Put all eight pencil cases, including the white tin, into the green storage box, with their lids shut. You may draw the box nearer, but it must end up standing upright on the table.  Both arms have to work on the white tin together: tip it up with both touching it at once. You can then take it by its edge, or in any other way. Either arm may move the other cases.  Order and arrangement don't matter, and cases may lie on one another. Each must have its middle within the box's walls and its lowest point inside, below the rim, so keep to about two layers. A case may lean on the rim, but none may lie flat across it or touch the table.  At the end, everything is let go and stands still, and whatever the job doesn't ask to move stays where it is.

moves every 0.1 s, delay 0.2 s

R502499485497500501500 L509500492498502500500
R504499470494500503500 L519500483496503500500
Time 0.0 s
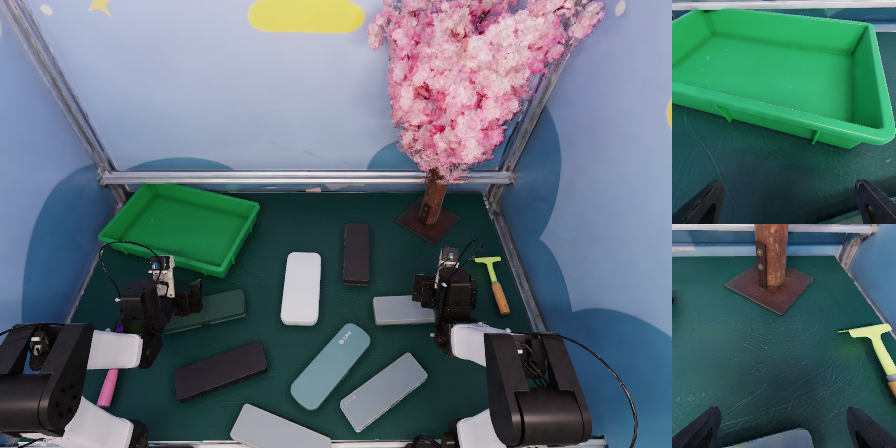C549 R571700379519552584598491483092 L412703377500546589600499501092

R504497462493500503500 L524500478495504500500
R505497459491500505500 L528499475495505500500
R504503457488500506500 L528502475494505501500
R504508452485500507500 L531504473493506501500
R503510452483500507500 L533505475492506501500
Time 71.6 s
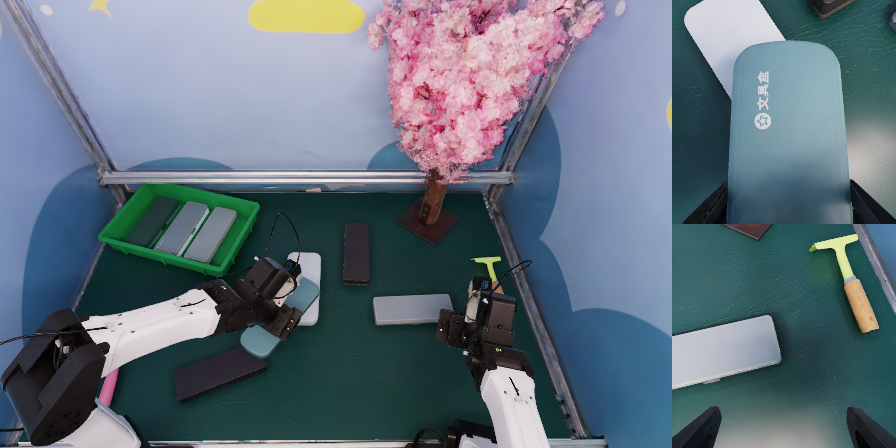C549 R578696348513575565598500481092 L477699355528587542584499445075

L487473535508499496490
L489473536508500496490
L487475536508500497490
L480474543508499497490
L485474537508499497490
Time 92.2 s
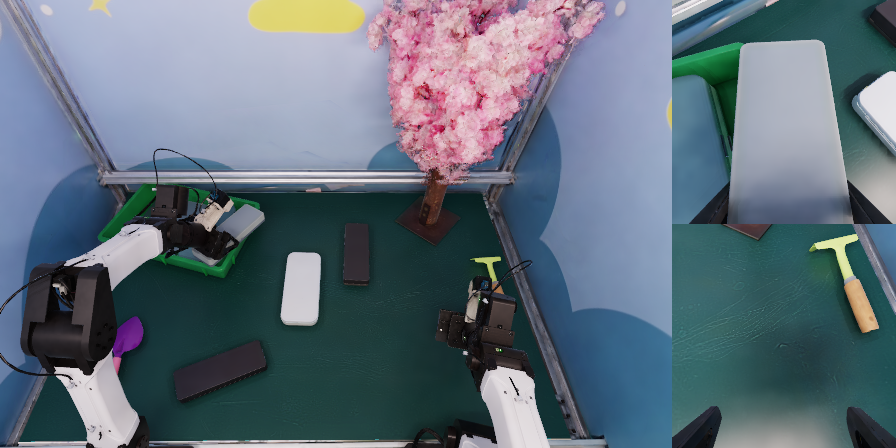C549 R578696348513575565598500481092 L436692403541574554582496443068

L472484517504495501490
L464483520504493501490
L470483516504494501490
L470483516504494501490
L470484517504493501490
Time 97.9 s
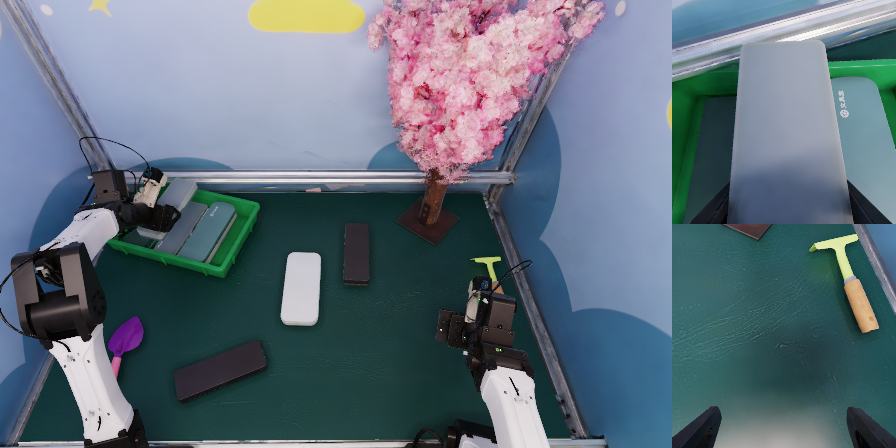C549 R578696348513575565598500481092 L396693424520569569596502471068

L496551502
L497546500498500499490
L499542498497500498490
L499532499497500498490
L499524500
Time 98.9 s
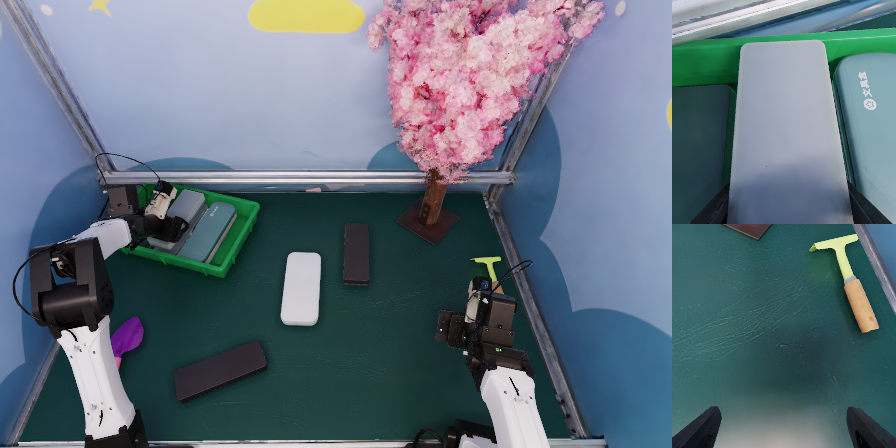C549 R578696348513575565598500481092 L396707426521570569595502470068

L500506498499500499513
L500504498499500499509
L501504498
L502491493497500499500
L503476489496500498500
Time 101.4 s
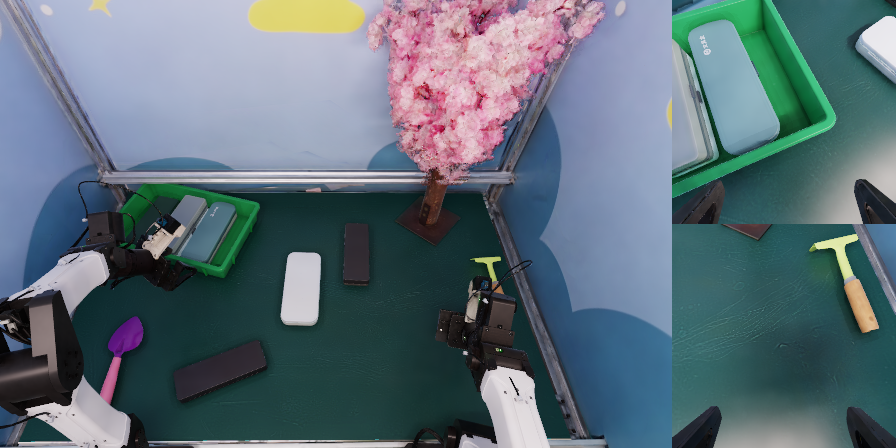C549 R578696348513575565598500481092 L415692383545572554578498437092

L521492466502511500500
L520492468502511500500
L521495465502512500500
L524499455501513500500
L520495465501511500500
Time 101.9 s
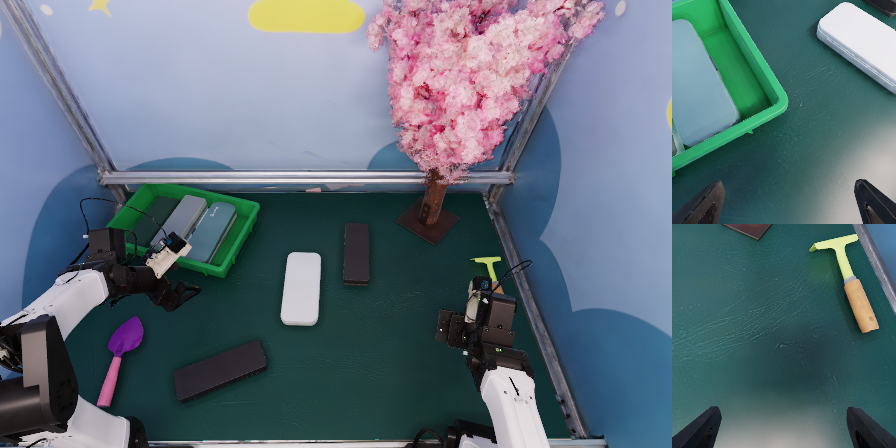C549 R578696348513575565598500481092 L421693371550571549570499429092

L519495466501511500500
L520498464501511499500
L524502454500512499500
L525503451500513499500
L524502452501513499500
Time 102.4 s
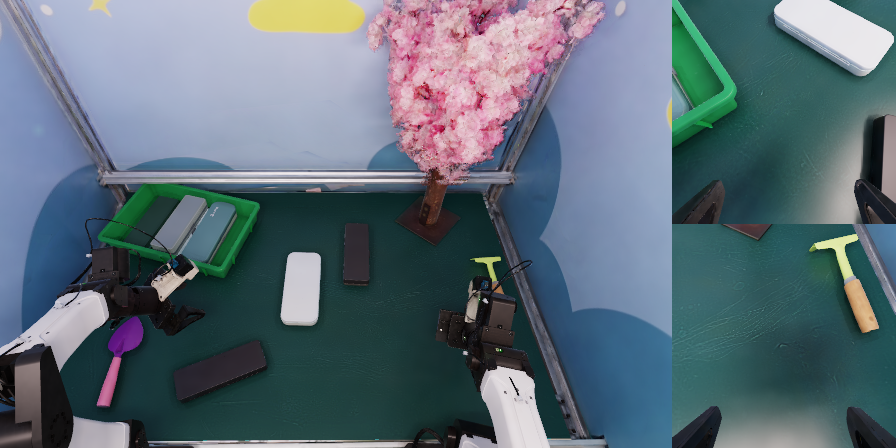C549 R578696348513575565598500481092 L427695358555571543562499421092

L523503453501513499500
L522504455500513499500
L521503459500512499500
L518502465499510499500
L515501469499508499500
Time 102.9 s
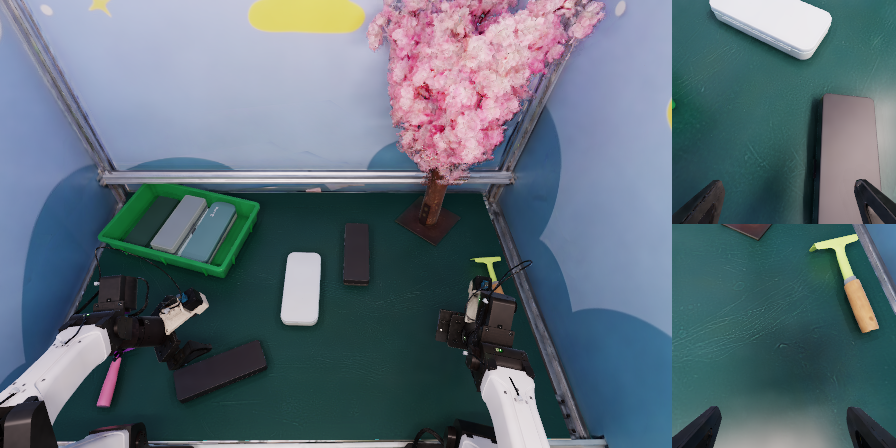C549 R578696348513575565598500481092 L435699341561571535551500414092

L512500474499507498500
L510499479499506498500
L509500481499505499500
L509499483500505499500
L509500483500505499500
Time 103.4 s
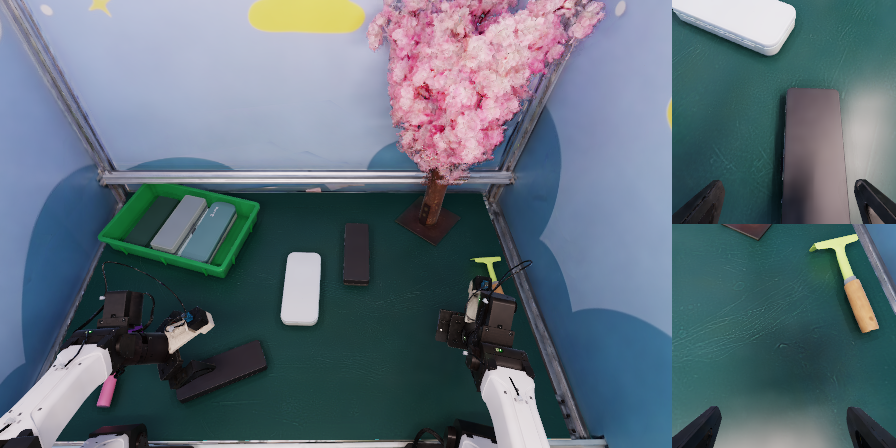C549 R578696348513575565598500481092 L438700334563571531545500411092

L508500484500504499500
L508500484499504499500
L507499485500504499500
L506498488499503499500
L505498490
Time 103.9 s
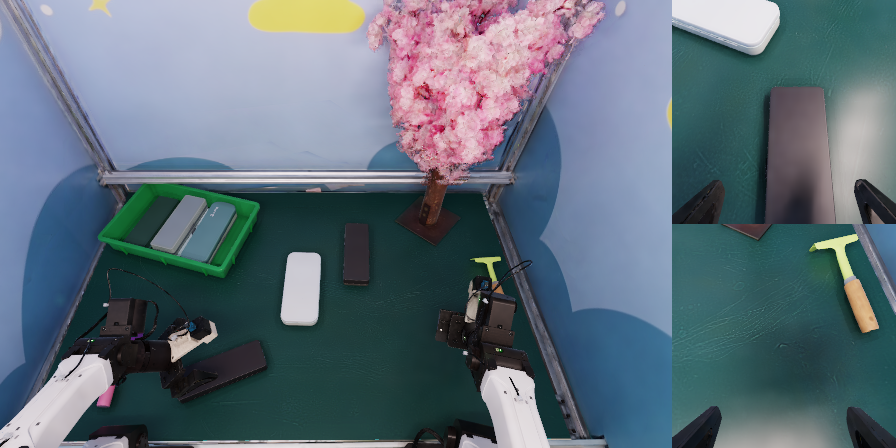C549 R578696348513575565598500481092 L441702330564571529541501409092

L504498491
L503498492
L503498492
L504498492
L503498493
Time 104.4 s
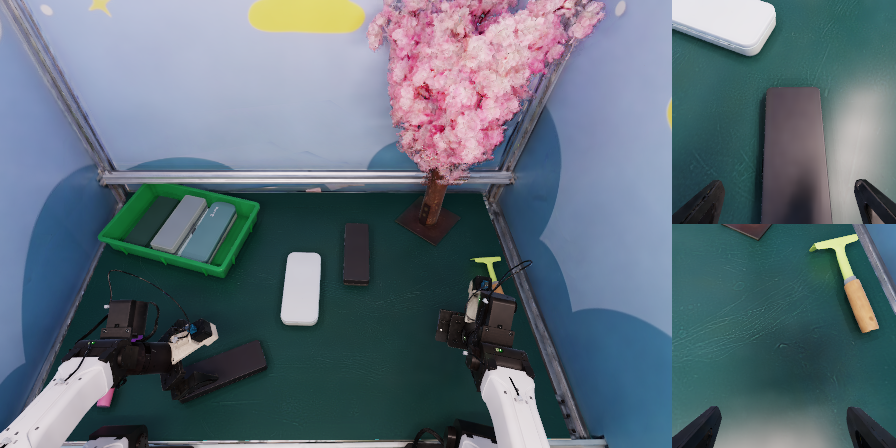C549 R578696348513575565598500481092 L441702329564571529540501408092

L503498495
L501499497
hold
hold
hold
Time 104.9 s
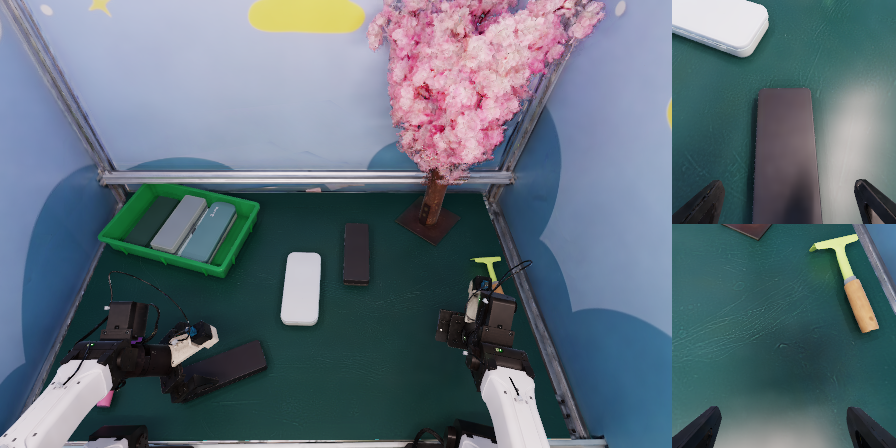C549 R578696348513575565598500481092 L442701327565571527539499408092

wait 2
L503508506502499501500
L506517510503499501500
L507523510503499501500
L505523512502497501500
L500518513503496502500
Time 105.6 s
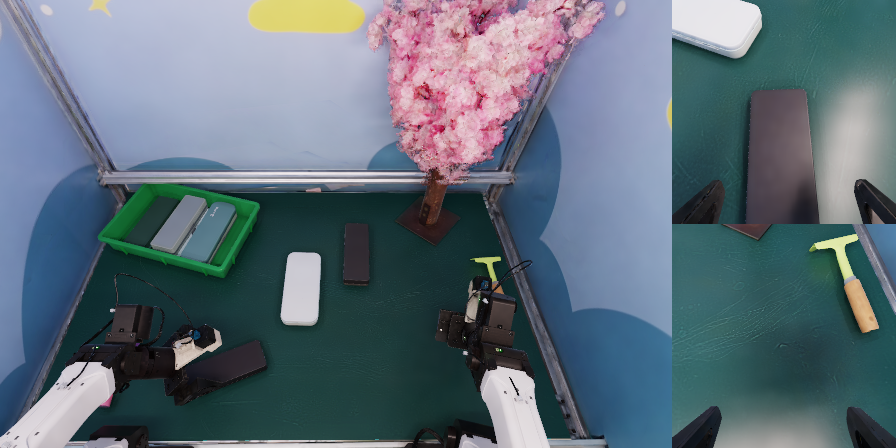C549 R578696348513575565598500481092 L444704326567570526537499407092

L497514512503496502500
L495512511504496502500
L496513509503497502500
L496510508502497502500
L496509509502497502500
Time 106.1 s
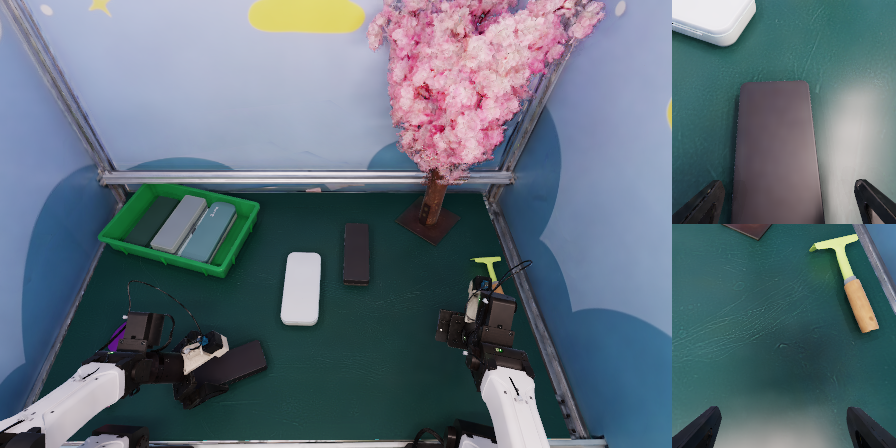C549 R578696348513575565598500481092 L445711327567570525537498407092

L496508509503497502500
L496509507502497502500
L496510506501497502500
L496510507501497502500
L496510507501497502500
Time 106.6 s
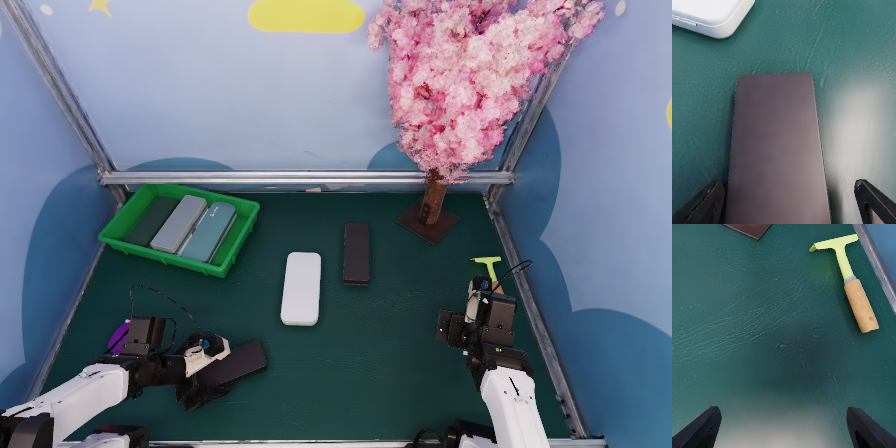C549 R578696348513575565598500481092 L445715327567569526537499407092

L496507507502497502500
L496504507502497502500
L496502507502497502500
L496502506501497502500
L496503505500497502500
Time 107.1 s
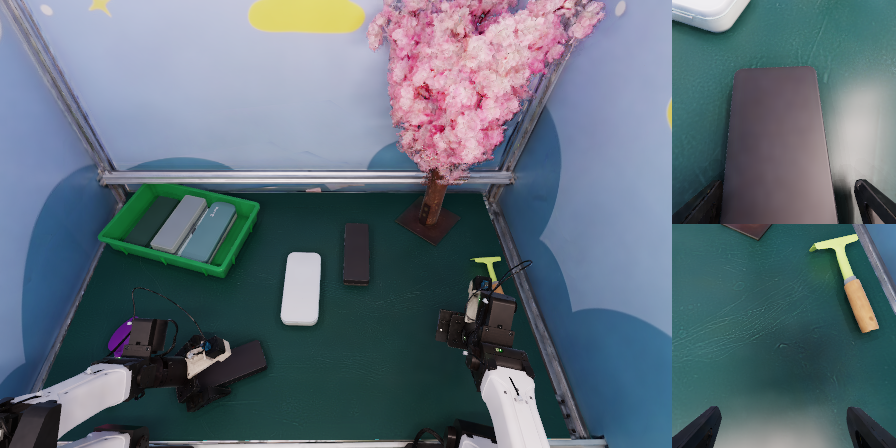C549 R578696348513575565598500481092 L445717327567569526537500407092

L496503504500497502500
L496503504500497502500
L497502503
L497502502
L498501501
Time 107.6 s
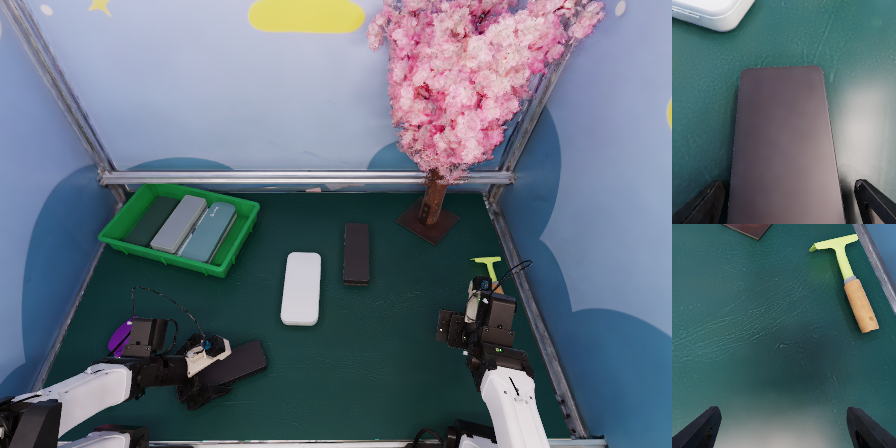C549 R578696348513575565598500481092 L445717328566570528538501408092

hold
hold
hold
L500503499
L500506498499501500500
L500505499
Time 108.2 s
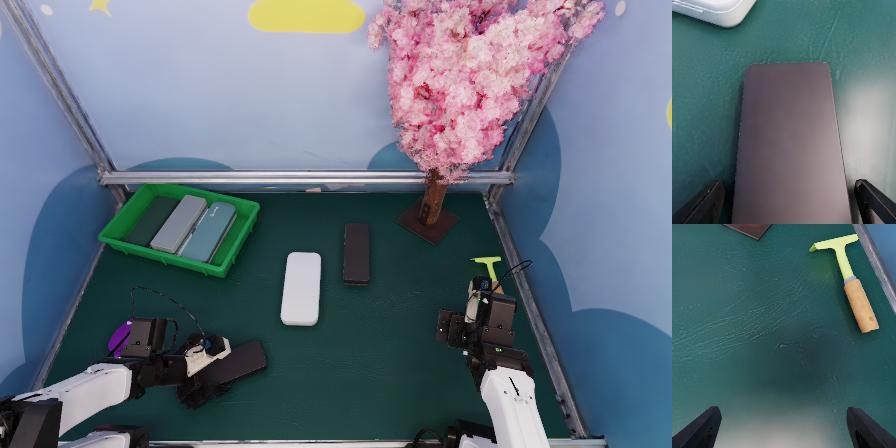C549 R578696348513575565598500481092 L444717329565570529539501408092

hold
L500501498
L500501498
L500501498499500500490
L500502498499500500490
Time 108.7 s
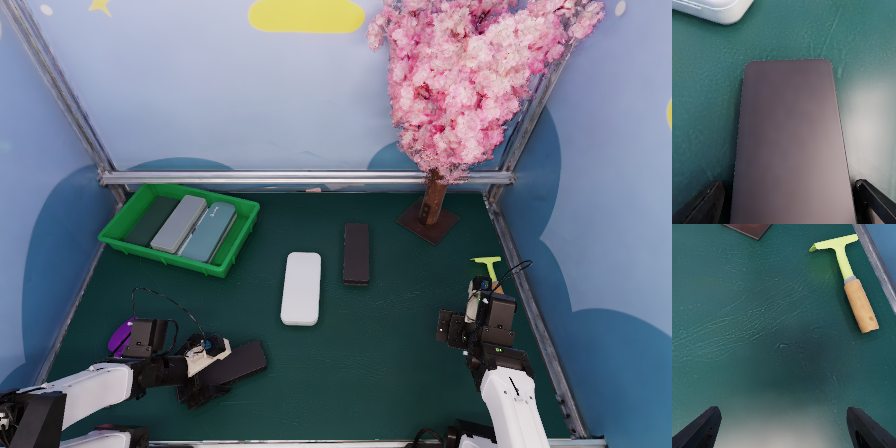C549 R578696348513575565598500481092 L444718329565570529539501408092

L500502498499500500495
L500501498
L500501498
L500501498
L500501498499500501477
L500501498499500501477
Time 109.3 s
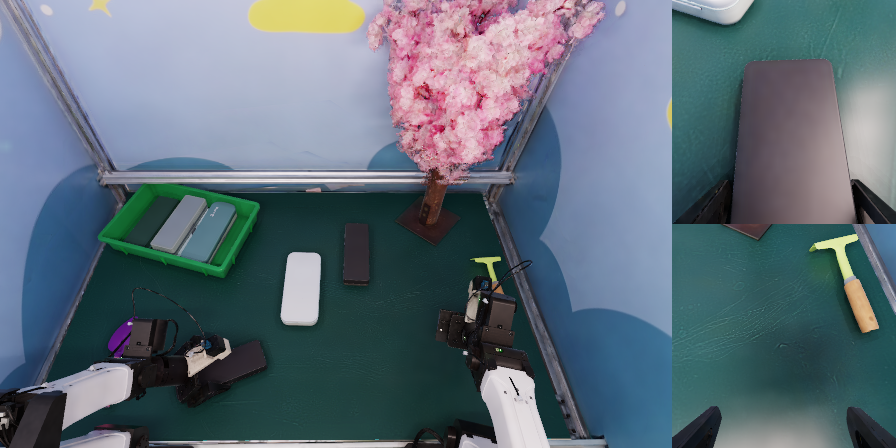C549 R578696348513575565598500481092 L444718329565570529539501408083

L500501498499500500488
L500501499499500501492
L500501499499500501492
L500502499499500501492
L499502499
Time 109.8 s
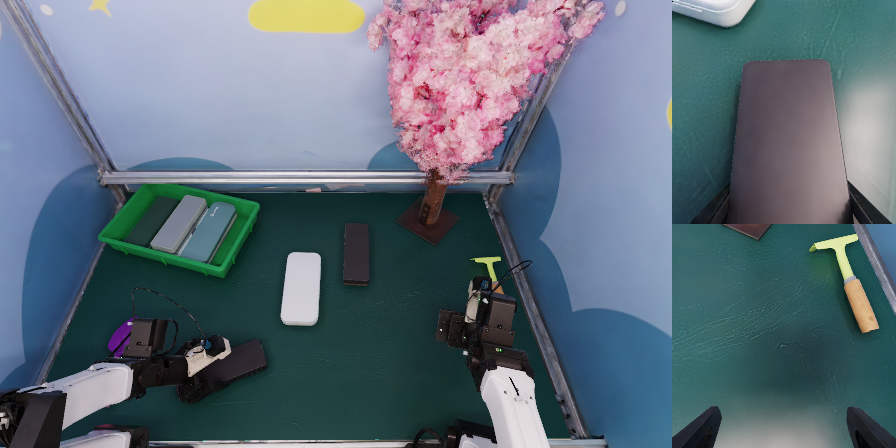C549 R578696348513575565598500481092 L445718329566569529539501408068

L499502499
L498487488494500500490
L498471478488500499490
L495450488492499500490
L494434507500499500490
L489443524504497499490
L486460529503496499490
L484474532502495498490
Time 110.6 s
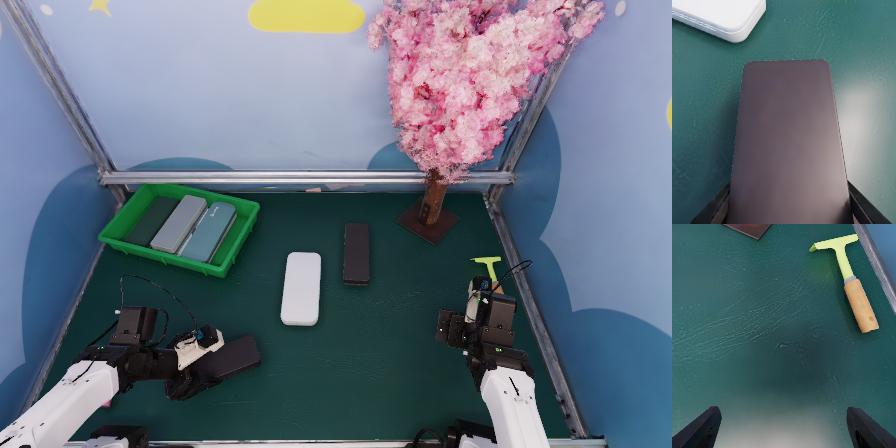C549 R578696348513575565598500481092 L442704328564572526542497409068

L489479529504497498490
L487478535508496498490
L484475541511495499490
L479476548511493499490
L483477543512495499490
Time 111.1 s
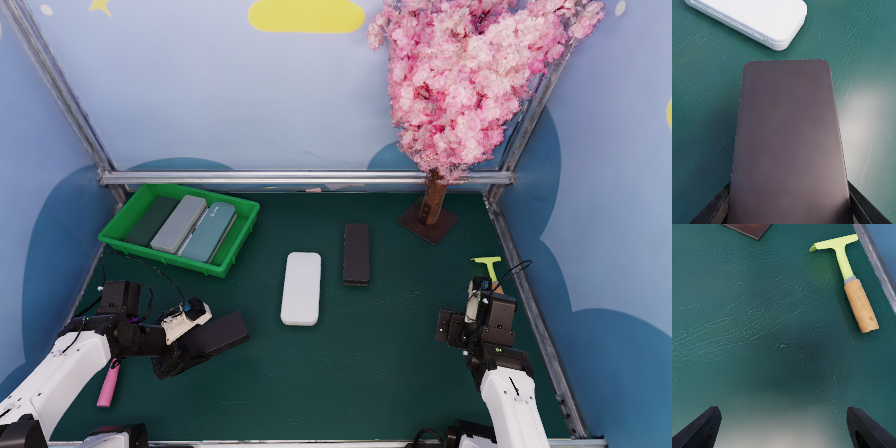C549 R578696348513575565598500481092 L436698337560574529550493414068

L481478544511494499490
L479479546510493500490
L474479552509491500490
L479480546509492500490
L478480545509492499490
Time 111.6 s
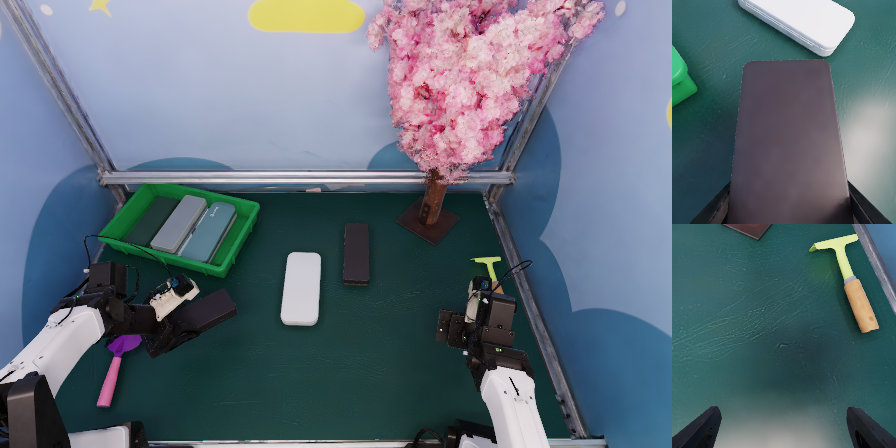C549 R578696348513575565598500481092 L427696349556574536559494419068

L477480546509492499490
L472479552509491499490
L477480546509493500490
L477480545509493500490
L476481546509492499490
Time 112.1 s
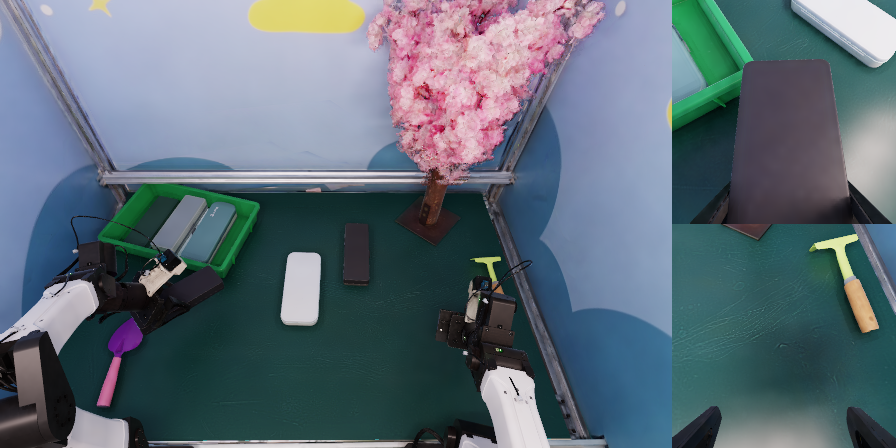C549 R578696348513575565598500481092 L419695360552575541567495426068

L471481551509490499490
L477482543509492500490
L476482543509492500490
L475482545509492500490
L470482552509490500490
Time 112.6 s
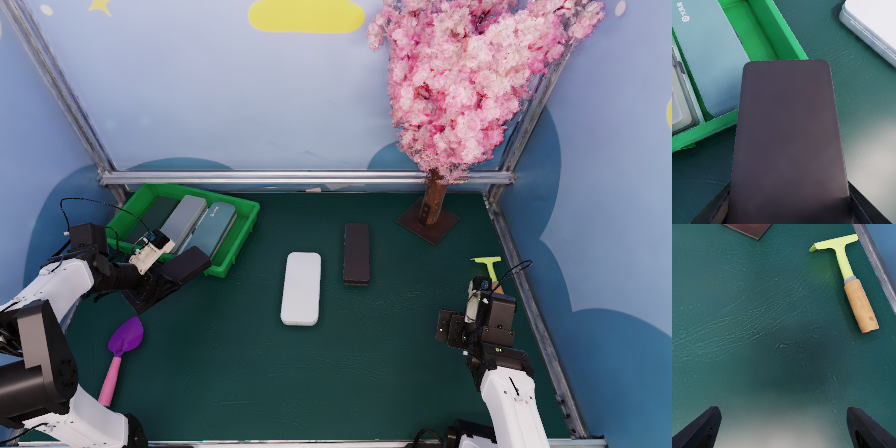C549 R578696348513575565598500481092 L410694374546575547575495434068

L476483542509492500490
L476483541508492500490
L474483544508492500490
L469483551508490500490
L476485540508493500490
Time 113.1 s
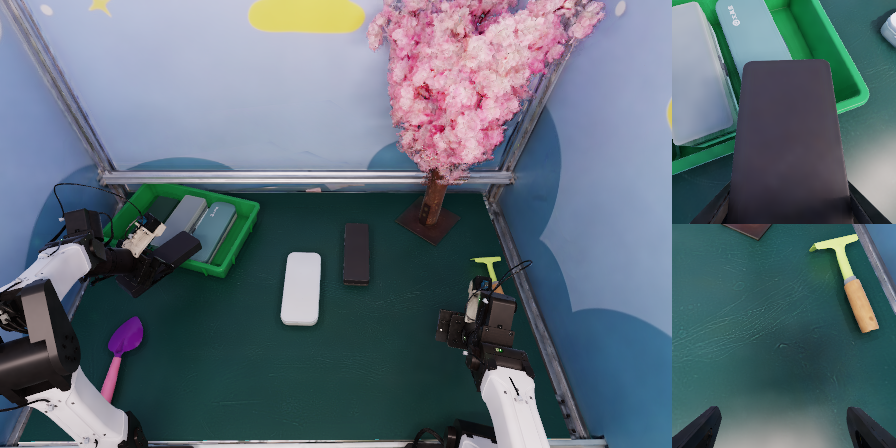C549 R578696348513575565598500481092 L402693386541575552582495443068

L476486538507492500490
L474485542507492500490
L469485549507490500490
L467487550507489500490
L467489547506488499490
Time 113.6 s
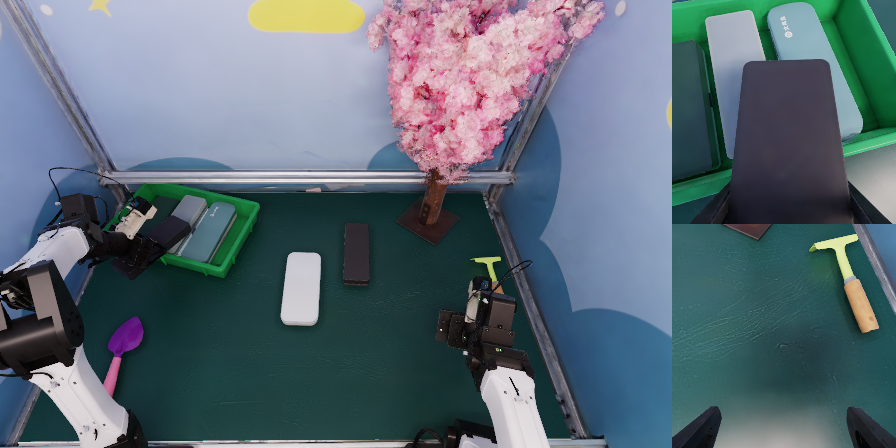C549 R578696348513575565598500481092 L393693398535575556587496452068

L469489545506489499490
L469489545506489499490
L471489542506490499490
L474489539506491500490
L477489534506493500490
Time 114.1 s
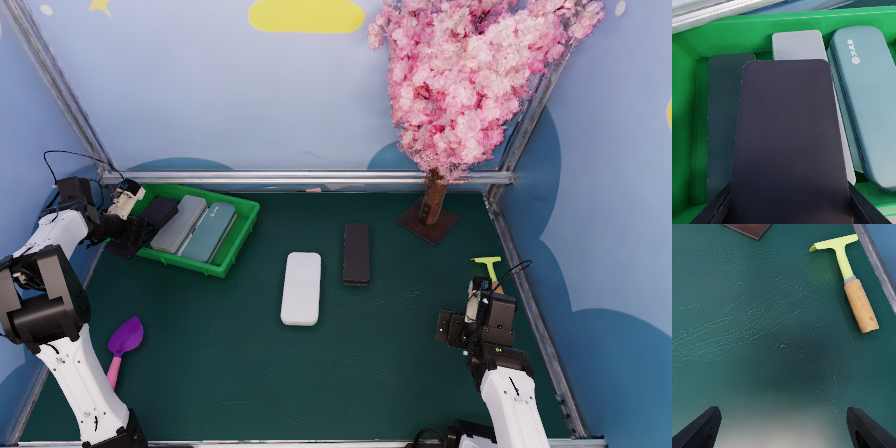C549 R578696348513575565598500481092 L383694413527575560593496464068

L483488525506495500490
L487488523506497500490
L489488522507498501490
L489487524508499502490
L491488522508499502490
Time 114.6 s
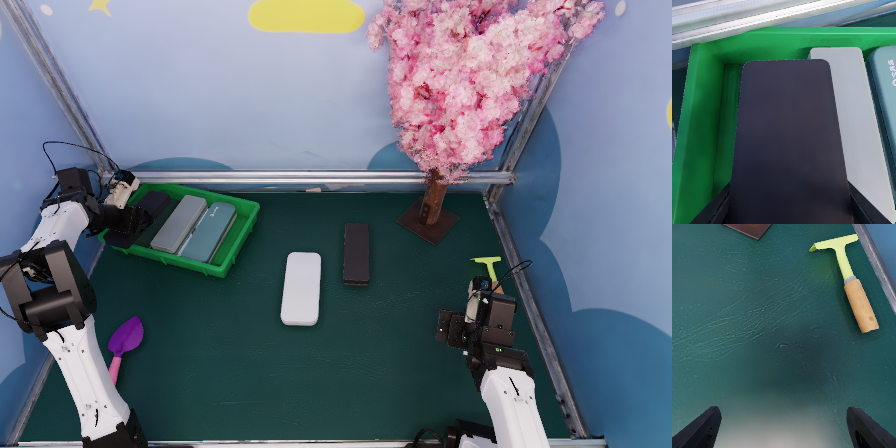C549 R578696348513575565598500481092 L377695421522576562596495471068

L492487522508500501490
L493487522508500501490
L494487522508500502490
L495487521508500502490
L496487518508501501490
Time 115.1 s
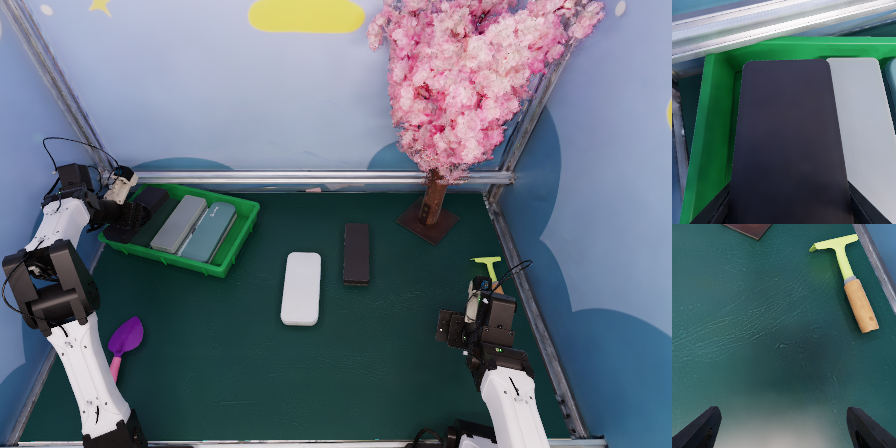C549 R578696348513575565598500481092 L375696425520575563596497473068

L496486516508501501490
L497486514508501501490
L499486514508501501490
L498486514508501501490
L498486514508501501490
L498486514507501501490
L499488511506501500490
